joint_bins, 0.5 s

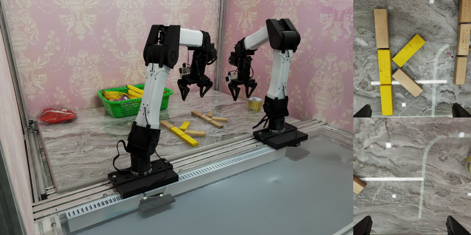R joints -9 87 63 -64 0 -9, 254 -344 105, 0 0 -100, 0 -100 0, 85. L joints -62 113 106 -75 -13 -61, 224 -36 164, 27 -1 -96, -1 -100 0, 84. Camera -706 584 492, 81 -47 -36, -50 -86 -1

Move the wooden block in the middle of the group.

done
